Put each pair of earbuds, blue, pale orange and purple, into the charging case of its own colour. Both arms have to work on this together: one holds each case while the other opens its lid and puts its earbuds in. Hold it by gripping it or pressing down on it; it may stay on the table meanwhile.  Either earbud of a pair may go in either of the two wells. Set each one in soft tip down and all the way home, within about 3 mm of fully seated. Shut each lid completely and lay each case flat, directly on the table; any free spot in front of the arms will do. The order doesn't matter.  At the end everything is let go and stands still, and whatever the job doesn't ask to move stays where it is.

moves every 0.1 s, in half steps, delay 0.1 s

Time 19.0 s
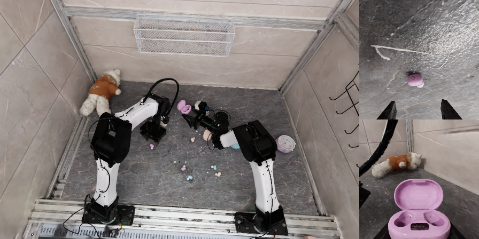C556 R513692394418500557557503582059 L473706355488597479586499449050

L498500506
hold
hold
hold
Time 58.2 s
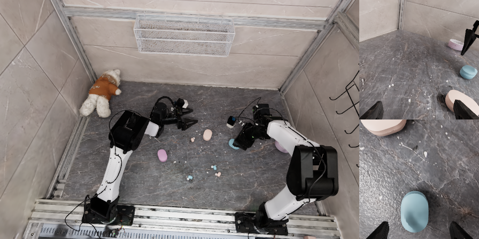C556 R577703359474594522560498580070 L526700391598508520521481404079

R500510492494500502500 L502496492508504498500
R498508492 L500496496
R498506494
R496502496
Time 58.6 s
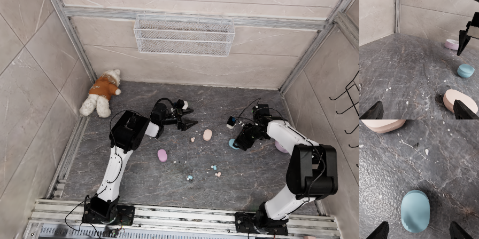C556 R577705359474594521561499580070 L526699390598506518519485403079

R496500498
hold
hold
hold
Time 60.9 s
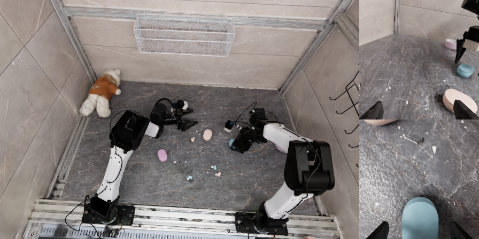C556 R575711358473594520560501580070 L526700390598506518519485403079

hold
R500500500500502498465
R500500500500500498465
R500500500500500498481
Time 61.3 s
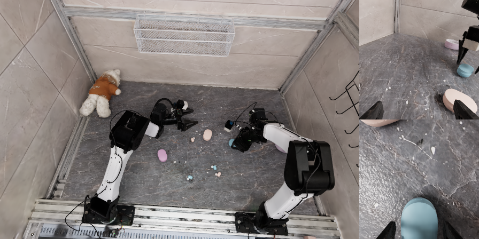C556 R575711358473594520561500580047 L526700390598506518519485403079

hold
hold
hold
R504500500500500498506
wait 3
R502488500 L502496498500502500500
R502478500 L504496496500504498500
R494454508498510500500 L508492494502508496500
R489432517498518500500 L513486489504512494500
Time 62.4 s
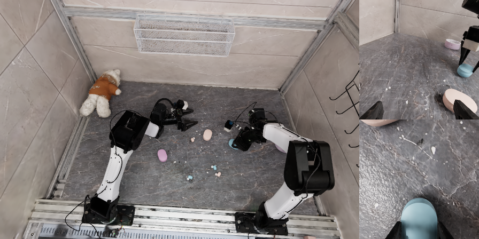C556 R575711358474595519561501579040 L526700390598506518518484403079

R466422534496542504500 L519478483508520492500
R450422545494562506500 L525464481511524487500
R435430550492582508500 L528454470515532485500
R429440552491596511500 L532454462517538485500
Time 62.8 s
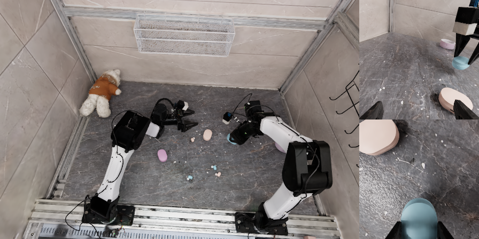C556 R570702363478595521574502567040 L527700388599504511512483402079

R427452550491604515500 L531458454517542485500
R424460546491608517500 L533462448517544487500
R428458540493606518500 L535468442515542489500
R430454538497602520500 L537470442516540491500
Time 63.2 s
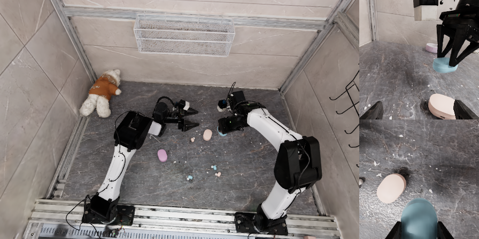C556 R556695370484595526595508529040 L530697385600498495495488401079

R442458531501590520500 L539474452514532493500
R453466525503576518500 L542478460512524495500
R473476518503556514500 L540482470510516497500
R485482517503540510500 L539484478508510498500
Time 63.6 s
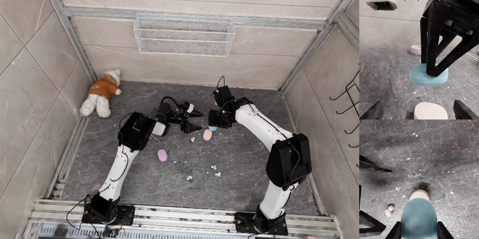C556 R546690374487594531598516491040 L534695379598495481481492402079

R495484516504526506500 L533486486506506498500
R497484516504516504500 L528488490506504498500
R495484514506508504500 L522492495
R495486514506504502500 L518492497
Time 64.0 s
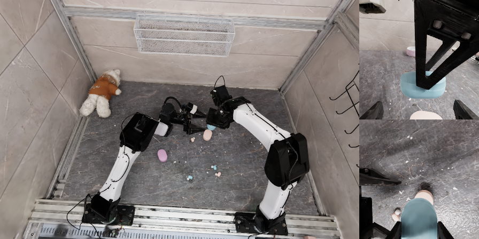C556 R545690374489594532596518478040 L537694376598495478478493403079

R495486514506502502500 L516492497
R495486514506502502500 L516492497
R495488512 L516490497
R496492508 L516490497
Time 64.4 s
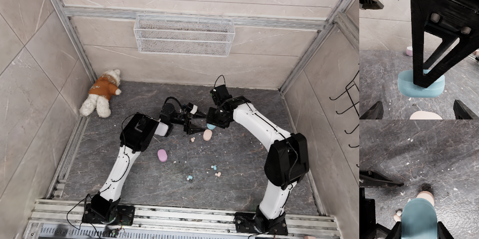C556 R545689375489594533595519477040 L538694376597495478478493403079

R496496504 L514492497
R498496504 L508496500
R498498504
R498498504
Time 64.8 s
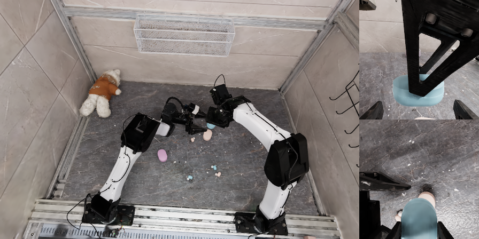C556 R545688375489593534595519477040 L540693376597495477477495403079

hold
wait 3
L510498499
L520496497
L526496495502500502500
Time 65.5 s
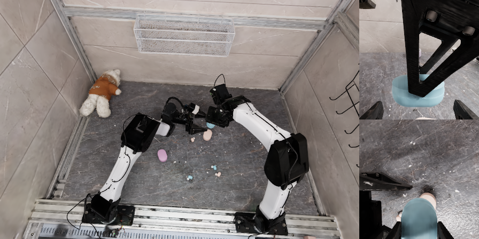C556 R544688376489593535595520477040 L540693376597495478478496403079

L530498490
L522498491
L512494495
L504494498
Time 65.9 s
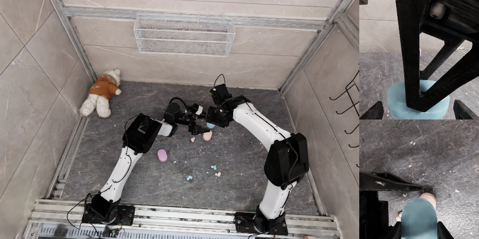C556 R544688376489593535595520477040 L543694375597496478477495403079

L502492500
L502490498
L502490498
L502490498
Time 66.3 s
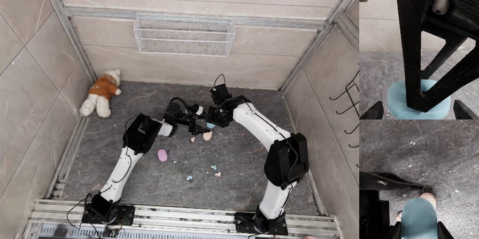C556 R544688376489593535595520477040 L544694375597496478478495403079

L502490498
L502490498
L502490498
L502490498
L502490498
L500492500
L500492500
L500492500
L498492500
L498492500
L500492500
L500494500
L498496500
hold
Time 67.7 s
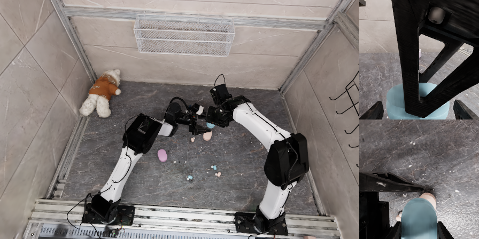C556 R544688376489593535595520477040 L544693375597496478477496403079

hold
L500502500500500500471
L498502500500500500471
L498502500500500500484
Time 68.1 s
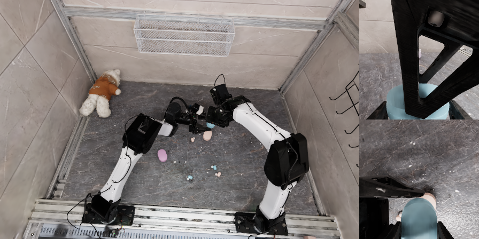C556 R544688376489593535595520477040 L544693375597496478477496403066

L498502498500502500491
L498502498500502500491
L500502498500502500491
R502500500502500508500
R502500502503502516500
R502498500508502534500
R502494498511502547500
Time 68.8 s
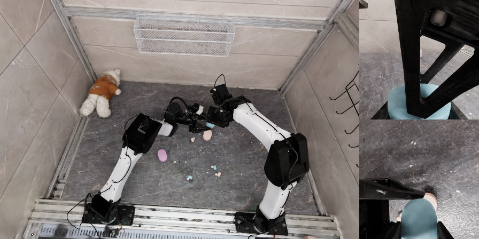C556 R544688376487593535595522477040 L544693375598496478478496403059

R502492498513502559500
R504490498514502563500
R502490500516502563500
R502492500516502563500
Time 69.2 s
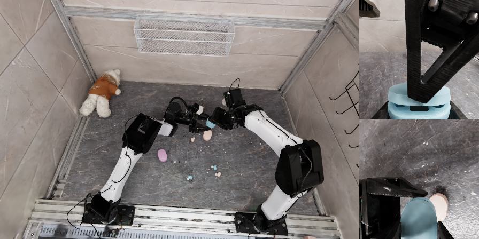C556 R545687376463583541585549478040 L544693375597497478478495403059

R502492498515502559500
R502492498513502557500
R502492498511500545500
R500492496510500533500
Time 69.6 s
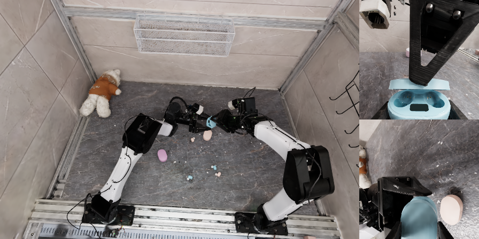C556 R546687375441566547567572481040 L544693375597497478478494403059

R500494496507500522500
R498494494505500512500
R500496494502500506500 L504500498
R502498494 L504500496
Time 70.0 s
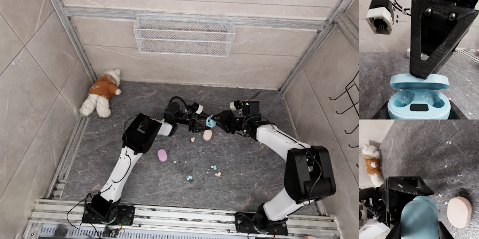C556 R547686376435559548559579483040 L543693376598496478478495403059

R504500494 L504502496
R502500492 L504504496
R502502494 L504504496
R502502494 L504504496
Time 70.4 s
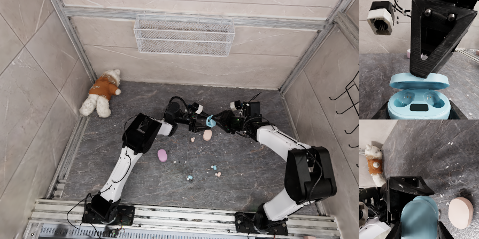C556 R547685376434557549558580484040 L543692376598496478478496403059

R502502496 L502506496
R500504494 L502506498
R500502496 L502506498
R500502496 L502504498
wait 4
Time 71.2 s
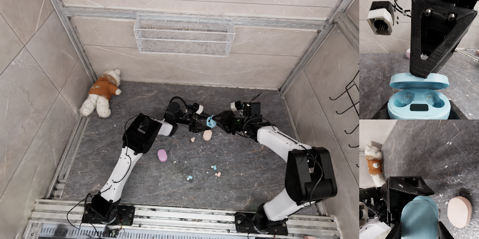C556 R547686375434557549558580484040 L544692375597496478478496403059

hold
hold
hold
R500500500500500500520
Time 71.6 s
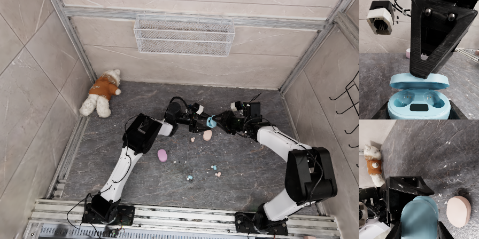C556 R547686375435558549558580483040 L544693375597496478478495403059

R500500500500500500520
R500498502502500500513 L496502502
R498494504 L491506511492496502490
R498494504 L487508515490496505490
